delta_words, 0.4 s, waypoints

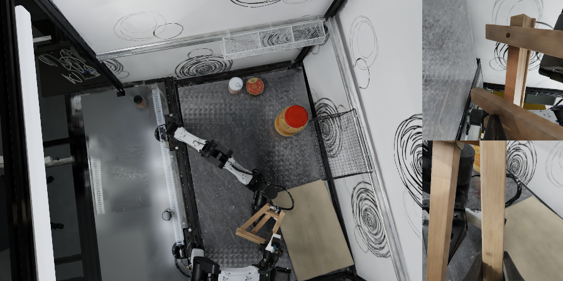R 286 1351 -207, 30 43 85, 95 -10 -29, 18. L 214 1419 -177, -24 9 -97, 4 -99 -11, 0. Camera 1537, 0 99 16, 100 0 0

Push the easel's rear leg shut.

R right 0 tipaway 0 close 18 L right 2 up 25 near 13 tipnear 3 ccw 2 tipright 1
